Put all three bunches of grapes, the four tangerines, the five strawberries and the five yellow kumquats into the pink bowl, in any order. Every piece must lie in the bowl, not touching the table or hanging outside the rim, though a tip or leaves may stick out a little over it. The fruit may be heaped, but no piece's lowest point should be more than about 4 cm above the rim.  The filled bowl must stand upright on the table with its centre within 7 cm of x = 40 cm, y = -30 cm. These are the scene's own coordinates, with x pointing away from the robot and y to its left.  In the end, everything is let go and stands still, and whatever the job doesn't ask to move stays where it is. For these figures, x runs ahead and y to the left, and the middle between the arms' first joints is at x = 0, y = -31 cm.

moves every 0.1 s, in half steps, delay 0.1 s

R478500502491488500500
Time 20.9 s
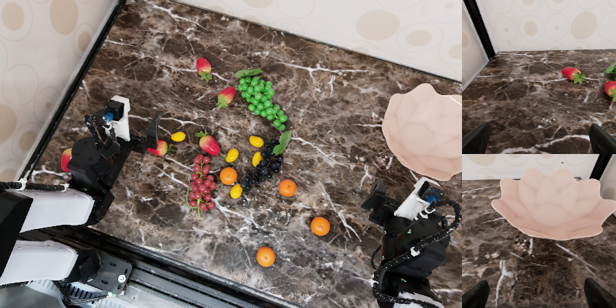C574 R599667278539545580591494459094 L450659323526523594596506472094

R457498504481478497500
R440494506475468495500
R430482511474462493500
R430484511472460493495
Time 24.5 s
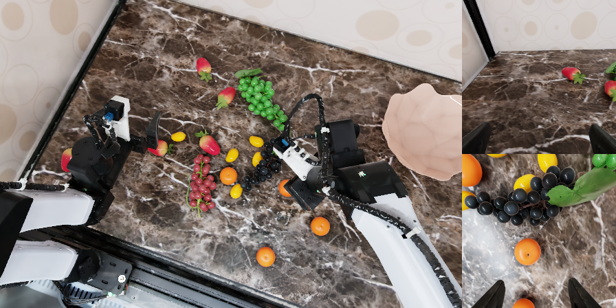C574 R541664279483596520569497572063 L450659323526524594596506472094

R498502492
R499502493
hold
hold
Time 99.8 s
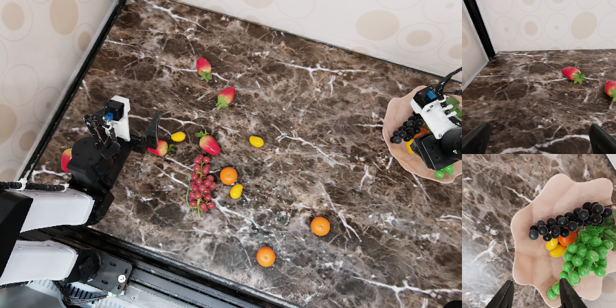C574 R607651299505594535586478546046 L450659323526524594596506472094

R501504498
R501504498
R484506507499496502500
R436512529497486505500
R364522555496472511500
R287534574495458518500
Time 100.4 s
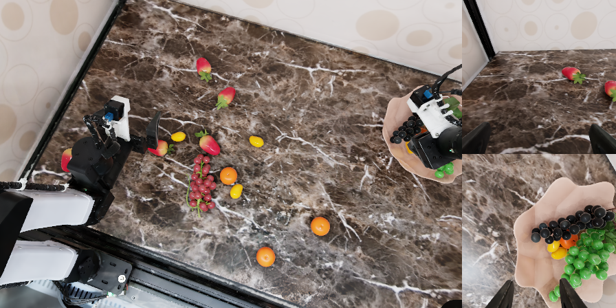C574 R600652302503594535584479550046 L450659323526524594596506472094

R226544570491448525500
R302534536491464520500
R294532516489466519500
R286530498487466520500
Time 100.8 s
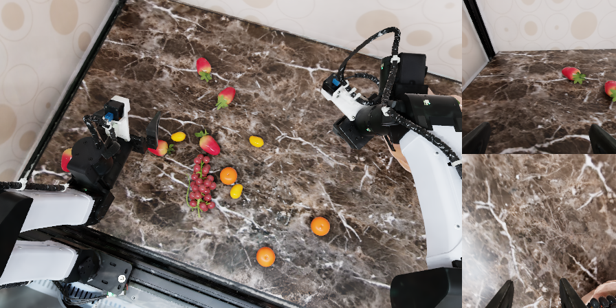C574 R564658310487594531570486570046 L450659323526524594596506472094

R261534486485462519500
R261538468483460518500
R330532461483470514500
R424518476488488509500
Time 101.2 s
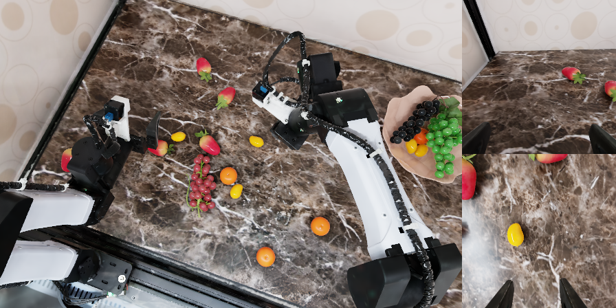C574 R528662308474594522553495585046 L450659323526524594596506472094

R491506495493502505500
R512502502495504502500
R506502501
hold
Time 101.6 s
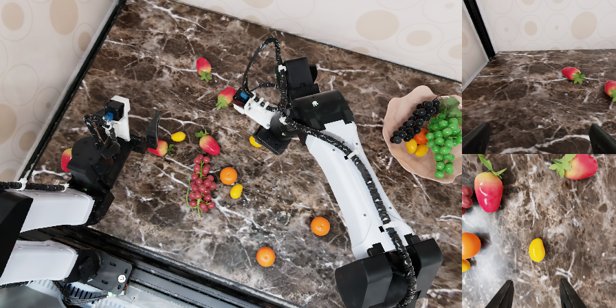C574 R522663307471594519551498586046 L450659323526524594596506472094

R499508497
R500510496
R500508496
hold
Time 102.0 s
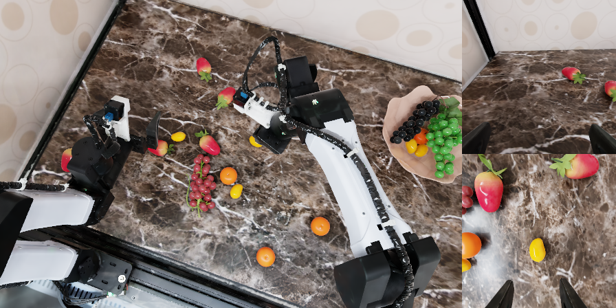C574 R522663306471594518551499586046 L450659323526524594596506472094

hold
R502496501
hold
hold
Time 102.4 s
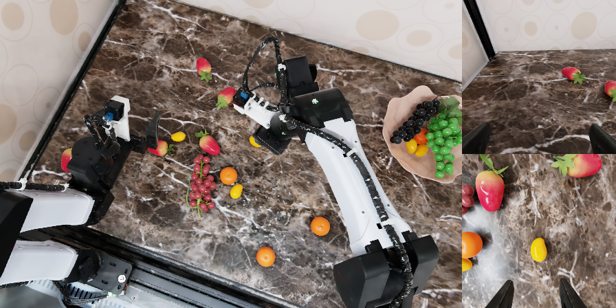C574 R522664306471594517551500586046 L450659323526524594596506472094

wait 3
R495524504
R492548507
R488574509
R485588510
R483590514
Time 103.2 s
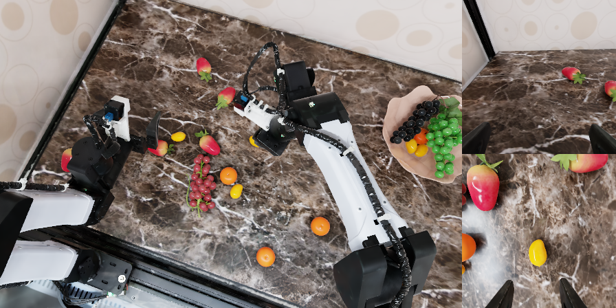C574 R522671307471594517551501586046 L450659323526524594596506472094

R482586515
R485566515
R484552512
R486532508504500500495
